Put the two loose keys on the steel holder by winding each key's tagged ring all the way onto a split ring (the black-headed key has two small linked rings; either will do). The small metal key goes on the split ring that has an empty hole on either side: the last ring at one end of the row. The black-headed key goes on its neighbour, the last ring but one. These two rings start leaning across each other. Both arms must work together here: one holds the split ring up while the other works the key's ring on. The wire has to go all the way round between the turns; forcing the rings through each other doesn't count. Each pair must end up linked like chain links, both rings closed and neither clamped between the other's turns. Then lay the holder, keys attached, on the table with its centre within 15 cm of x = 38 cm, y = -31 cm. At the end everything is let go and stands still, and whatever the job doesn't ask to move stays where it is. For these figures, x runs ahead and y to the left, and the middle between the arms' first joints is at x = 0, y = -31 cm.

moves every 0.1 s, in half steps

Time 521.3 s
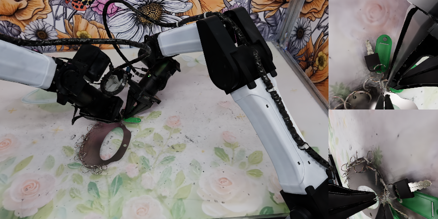C545 R469622370436564457546576546001 L468620367532589531590482460003

R500506502 L500500500539496490500
R500506502 L500500498539496488500
R502506504 L500500498539496488500
R502506502 L498500498539496488500
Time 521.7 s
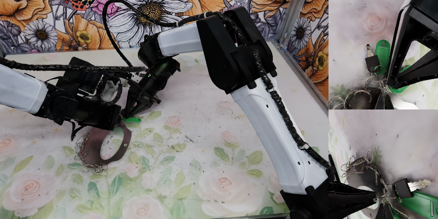C545 R469622370436564458546576546001 L468621367537578550589485457003

R500506502 L498500498539498488500
R500506502 L498500496539498488500
R500506502 L498498496539498490500
R500506502 L498498498539496490500
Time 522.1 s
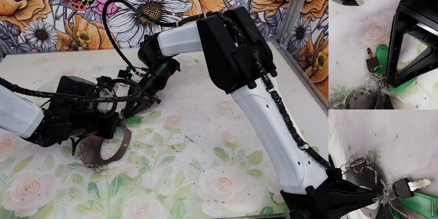C545 R469622370437565458546576546001 L468621367541567563589487456003

R500504502 L498498500528498494500
R500504502 L498496498518500495500
R500506500 L498496498510500499500
R500504500 L498496496508500500500
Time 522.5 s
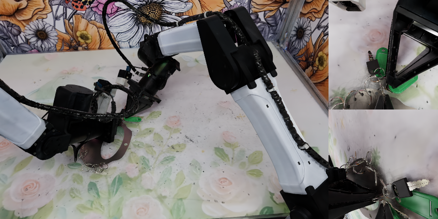C545 R469622370437565458547575547001 L468621367542559569589489456003

R500504498 L498496496506500500500
R500504498 L498496496
R500504498 L498496496
R500504498 L498498496
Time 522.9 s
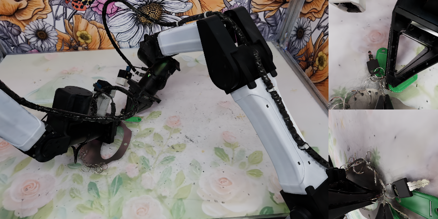C545 R469622370437566458547575547001 L468621367542557570589490456003

R500504498
R500504498
R502504500
R502504500
R500504498
R500504498
R500504498 L500498500500502500514
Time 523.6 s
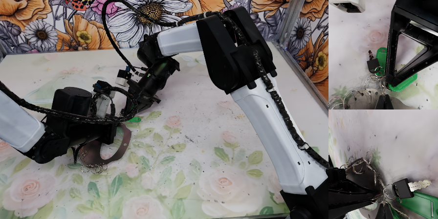C545 R469622370437566458547575547001 L468621366542557571589490455005

L500498500500502500509
R500504498
R500504498
hold
